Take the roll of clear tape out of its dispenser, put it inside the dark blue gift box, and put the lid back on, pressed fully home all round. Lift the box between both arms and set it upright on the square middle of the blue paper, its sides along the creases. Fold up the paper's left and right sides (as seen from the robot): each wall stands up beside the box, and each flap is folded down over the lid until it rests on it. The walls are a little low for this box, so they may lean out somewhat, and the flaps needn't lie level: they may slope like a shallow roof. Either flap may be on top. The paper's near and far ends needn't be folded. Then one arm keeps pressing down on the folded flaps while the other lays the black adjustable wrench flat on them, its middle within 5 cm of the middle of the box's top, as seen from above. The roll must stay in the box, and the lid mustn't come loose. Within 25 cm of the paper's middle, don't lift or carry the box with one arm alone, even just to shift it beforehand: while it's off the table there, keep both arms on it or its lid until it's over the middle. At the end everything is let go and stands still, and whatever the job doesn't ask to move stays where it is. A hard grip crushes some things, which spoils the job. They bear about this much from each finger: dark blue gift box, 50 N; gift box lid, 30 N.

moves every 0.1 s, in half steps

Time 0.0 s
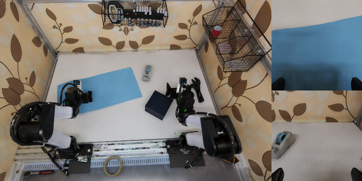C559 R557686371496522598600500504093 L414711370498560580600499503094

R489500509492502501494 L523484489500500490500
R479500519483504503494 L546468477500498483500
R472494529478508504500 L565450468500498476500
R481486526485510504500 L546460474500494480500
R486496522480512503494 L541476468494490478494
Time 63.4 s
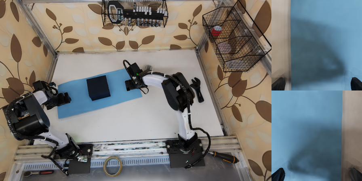C559 R494715384479591536595511530090 L382716354503592538595486527093

R503504500 L503514485494498498500
R503504500 L502514487494498498500
R503504500 L503514485494498498500
R501504498 L503514485494498498500
R501504498 L503514485494498498500
R502504497 L503514485494498498500
R502502497 L503514485494498498500
R502502497 L503514485494498498500
R490508493 L514512488494498498500
R478514489 L524510490494498498500
R471514486 L530510492494498498500
R466512483 L536508494494500495500
R462510480496498505500 L542506496495500494500
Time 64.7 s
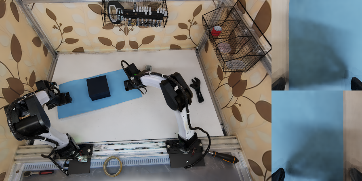C559 R493715385482591538596507528090 L383716355499593537595490528093

R459510478495496506500 L544506494494500491500
R462506480494496505500 L535502496495500489500
R466500485493494507500 L527498497495500489500
R472496484491494509500 L524492495495502489500
R472490484493494510500 L524488495495502489500
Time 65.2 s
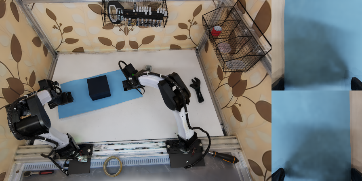C559 R491715385485591538596505527090 L385716356498593536595491529093

R472482484495494511500 L524478495497502490500
R473472486495494511500 L522470496497504490500
R472458484495492511500 L521456498499504492500
R471444486496492512500 L520442502501504491500
R467446491499492514500 L519446508505504494500
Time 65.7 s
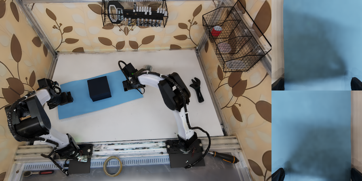C559 R492715383486593535596504527090 L386714354499594533595490530093

R466450495502494514500 L517456510505504494500
R467452498504494515500 L519470508505504494500
R466450500505494516500 L516474509505504494500
R466452500505494516500 L517474510505504494500
R464452501505494516500 L517474510505504494500
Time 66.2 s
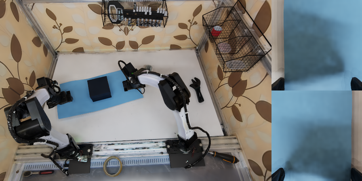C559 R492715383487593533596504527090 L386712354500595533595490530093

R464452501507494515500 L515476511505504494500
R466454503507494515500 L515484511505504494500
R467460501507494515500 L514492508505504494500
R470474501505494514500 L514498508505504494500
R472488497503494510500 L514498505505504494500
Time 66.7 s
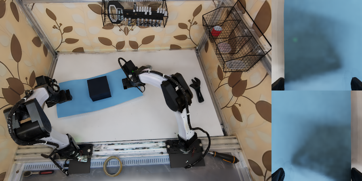C559 R491709384484592536596506527091 L386709354499594533595490530093

R475500497501494508500 L514500505504504495500
R477502498500494507500 L514500505502504494500
R477502498500494507500 L514502505502504494500
R480502498500496507500 L512502504502504494500
R480502498500496507500 L512502504502504494500
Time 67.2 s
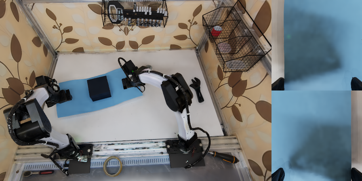C559 R491709383483592536596507527091 L386709355499594534595490530093

R480502498500496507500 L512502504502504494500
R480502498500496507500 L512502504502504494500
R480502498500496507500 L512502504502504494500
R480502498500496507500 L512502504502504494500
R480502498501496506500 L512502504502504494500
R480502498500496507500 L512502504502504494500
R480502498500496507500 L512502504502504494500
R480502498500496507500 L512502504502504494500
R483492500499496512500 L509492504504504491500
R486482499498496516500 L506482502505504486500
R493480503496496522500 L500478500507504480500
R499478504494496528500 L492478497509504474500
R509488504492496529500 L487486491506504475500
R518504503491496523500 L484496488504502478500
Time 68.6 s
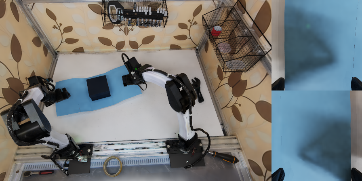C559 R489703385470589535594520528091 L385704356511591540593476528093

R526516502490498517500 L482504487500502483500
R532522501491498513500 L479512485499502484500
R536522501492500511500 L476516482498502486500
R539520504493500510500 L472516480497500488500
R539520504494502505500 L472516480494500491500
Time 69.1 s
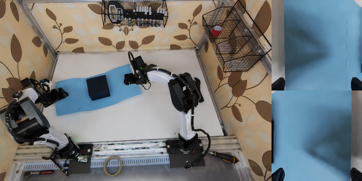C559 R490702385458586530590534528091 L385703356524586545589462525093

R538522503 L474516481491498499500
R538524503497504493500 L476516482490498503500
R539524501499504492500 L477518481489496505500
R539524501497504490500 L477518481488496506500
R539524501497504490500 L477520481488496506500
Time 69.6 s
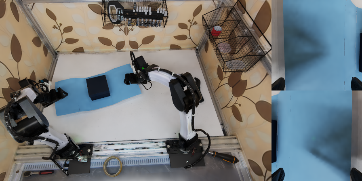C559 R490702385454584529588538529091 L384703356527585545588459524093

R537524500497504490500 L478518482488496506500
R534522500497506488500 L480516483490496507500
R532518501498506489500 L481510486493496507500
R526510504500506490500 L480506490496496509500
R523510502500506490500 L481506496496496509500
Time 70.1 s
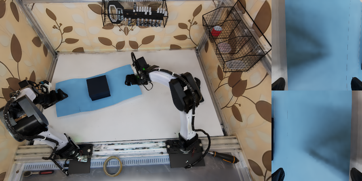C559 R492704384455585528588537530091 L384705354528586542588460525093

R521508505500506490500 L484504498499498509500
R515504503500504493500 L489502502500498507500
R509502501 L490500503
R503500502 L495498504
L496498505
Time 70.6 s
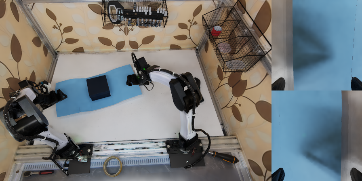C559 R494705384459586529590534528091 L382705353525588541589463527093

L498498506
L499498504
hold
hold
hold
